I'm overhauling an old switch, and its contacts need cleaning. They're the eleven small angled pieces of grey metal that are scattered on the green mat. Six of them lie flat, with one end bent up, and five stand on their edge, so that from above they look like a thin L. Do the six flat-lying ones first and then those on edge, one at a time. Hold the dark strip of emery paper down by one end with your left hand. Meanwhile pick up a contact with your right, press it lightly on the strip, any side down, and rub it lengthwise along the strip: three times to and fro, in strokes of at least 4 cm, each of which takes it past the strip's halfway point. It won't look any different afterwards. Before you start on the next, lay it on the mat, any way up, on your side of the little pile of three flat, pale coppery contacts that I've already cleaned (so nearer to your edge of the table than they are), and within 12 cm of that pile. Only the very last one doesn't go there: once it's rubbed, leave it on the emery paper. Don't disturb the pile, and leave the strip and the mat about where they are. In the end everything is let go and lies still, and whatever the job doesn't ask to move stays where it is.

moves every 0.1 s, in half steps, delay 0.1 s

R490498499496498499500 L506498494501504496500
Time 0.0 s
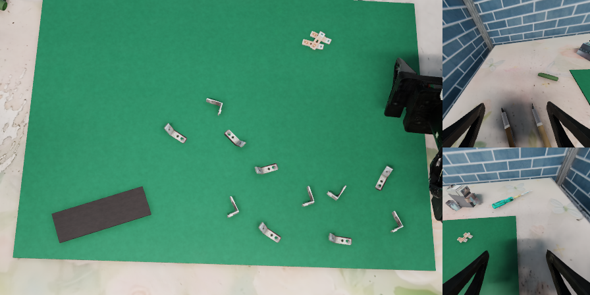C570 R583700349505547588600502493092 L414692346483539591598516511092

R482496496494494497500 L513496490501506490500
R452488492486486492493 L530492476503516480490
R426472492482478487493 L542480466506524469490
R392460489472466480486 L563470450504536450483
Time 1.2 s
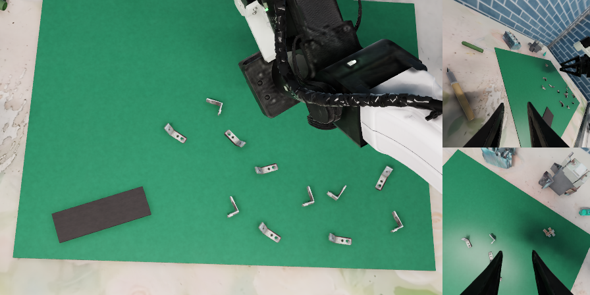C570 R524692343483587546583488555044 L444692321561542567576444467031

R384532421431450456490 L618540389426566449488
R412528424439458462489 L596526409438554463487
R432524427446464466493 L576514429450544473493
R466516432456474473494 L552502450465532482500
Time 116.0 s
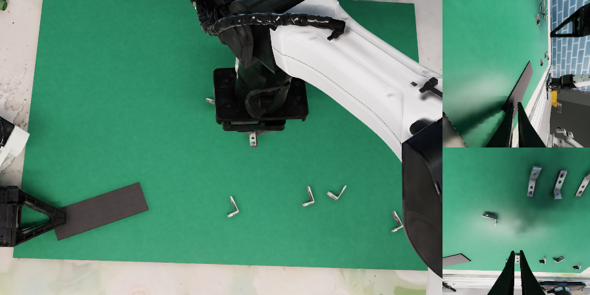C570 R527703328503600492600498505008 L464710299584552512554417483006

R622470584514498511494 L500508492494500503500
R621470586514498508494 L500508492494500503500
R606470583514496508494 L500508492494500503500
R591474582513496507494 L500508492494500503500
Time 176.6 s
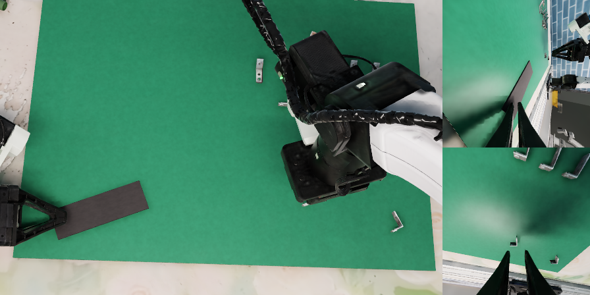C570 R543704308501600500596499528023 L465710299584552512554418482006

L500508489493500504500
L499508490493500504500
L497508489494500503500
R499508501 L499508490494500503500
R497516503500498500500 L500508489493500501500
R499528501 L499508487493500501500
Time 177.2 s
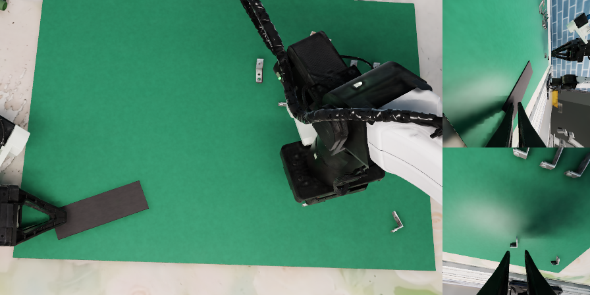C570 R543705308501600499596499528023 L465710299584552512554418482006

R497536500 L499508490494500503500
R497534500 L500508489492500503500
R496528504 L499508490493500501500
R494514506 L497510489493500501500
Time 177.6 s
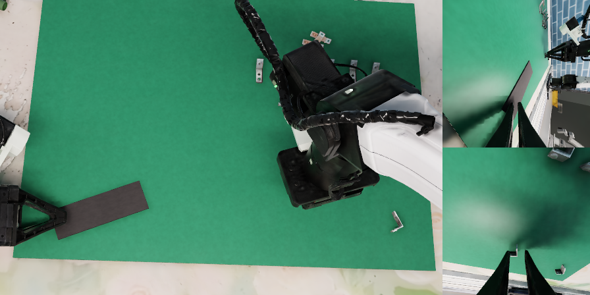C570 R543710308501600498596499528023 L465710299584552512554418482006

R497506506 L500508489493500501500
R497502503 L499508490493500501500
L499508490493500501500
L497508489494500503500
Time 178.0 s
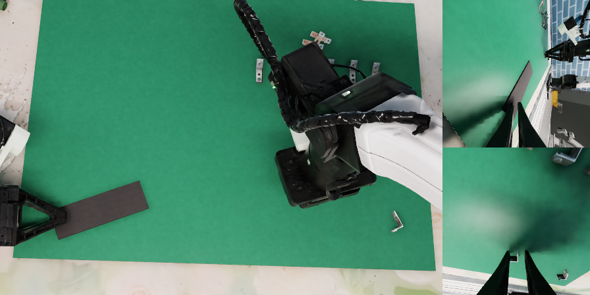C570 R542711309501600499596499528023 L465710299584552512554418482006

L497508489493500501500
L497508489493500501500
L499510487492500503500
L499508487494500503500
L497508489494500503500
R500500500501500499477 L497510489492500503500
R500500500501500499477 L497510489492500503500
R501500501501500499493 L499508490494500503500
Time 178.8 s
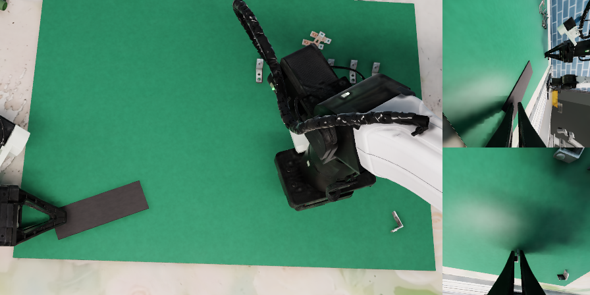C570 R542711308501600499596499529004 L465710299584552512554418482006

L499508487494500503500
L499510487492500503500
L497508489493500504500
R501482501 L499508490494500503500
R501464501 L497508489494500503500
R486446503 L496514487492498506500
R470432504501502501500 L493520484489498509500
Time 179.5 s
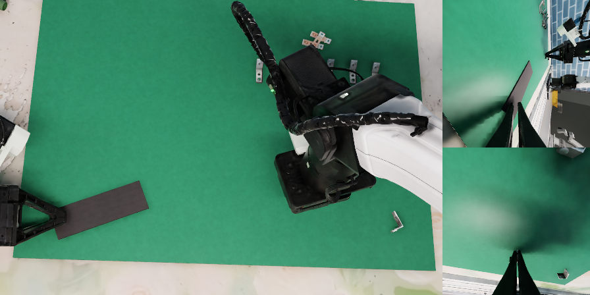C570 R542711308502600498596499529001 L465710299584552512554418482006

R431434505503504506500 L489528480486496511500
R402444499500506506500 L484536476485494516500
R367466492497510506500 L482542473482494518500
R347490489494514506500 L479546470479494521500
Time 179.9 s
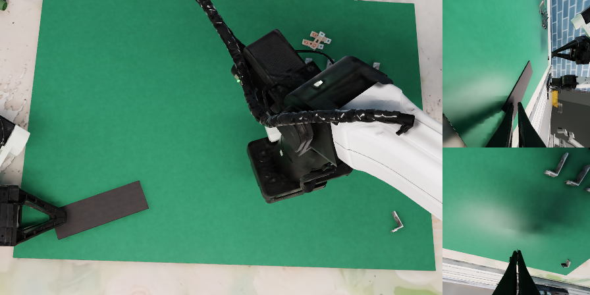C570 R530702309499600501595500531001 L465710299584552512554418482006

R336502487492518506500 L479546470479494521500
R330500489492520509500 L480544472482494521500
R344504495494520509500 L480544472482494521500
R361512495494520509500 L479544473482494521500
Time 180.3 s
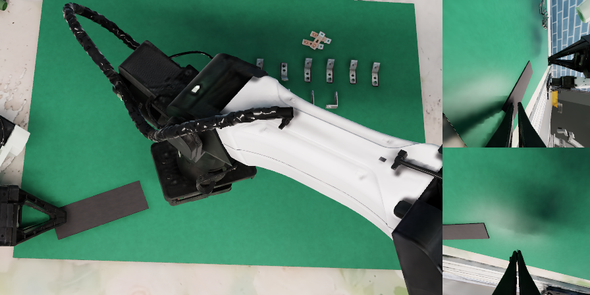C570 R503703308497600499595504530001 L465710299584552512554418482006

R405522493493518504500 L479546473482494521500
R436528496494514503500 L480546472482494521500
R467522499496512501500 L480544472482494521500
R480516503500508503500 L480544472482494521500
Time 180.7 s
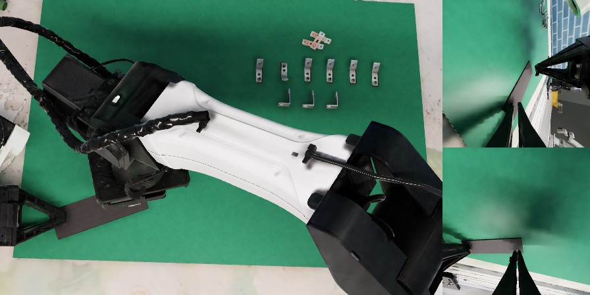C570 R488709306496600496597505524001 L464710299584553512554418482006

R483510506500506506500 L480544472482494521500
R483510506500504506500 L480544472482494521500
R489510503 L480546472482494521500
R492508500 L480546472480494520500
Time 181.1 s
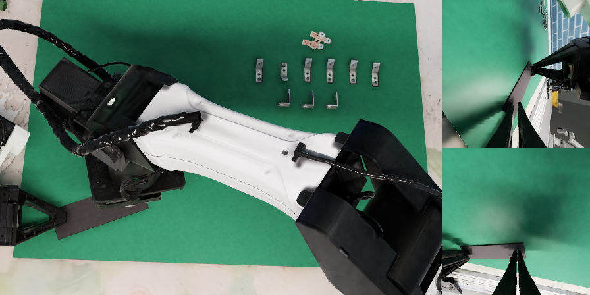C570 R487710307495600497597506522001 L464710299584553512554418482006

R494506500 L480544472480494520500
R494506500 L480544472480494520500
R494506500 L480544472480494520500
R494506500 L480544472480494520500
R494506500 L480544472480494520500
R494506500 L480544472480494520500
R465506487 L480544472480494520500
R433506476 L480544472480494520500
R407506464 L480544472480494520500
